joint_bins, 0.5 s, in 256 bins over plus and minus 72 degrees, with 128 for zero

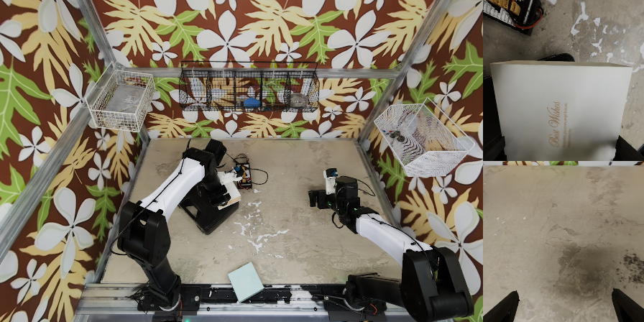R joints 7 73 34 0 0 3, 353 -253 100, 75 10 -66, 10 -99 -5, 94. L joints -23 98 87 -69 7 39, 317 150 151, 10 -17 -98, -89 -45 -1, 90. Camera -117 67 883, 63 0 -78, 0 -100 0

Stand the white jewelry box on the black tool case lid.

128 128 128 128 128 128 254 155 144 141 130 129 130 237
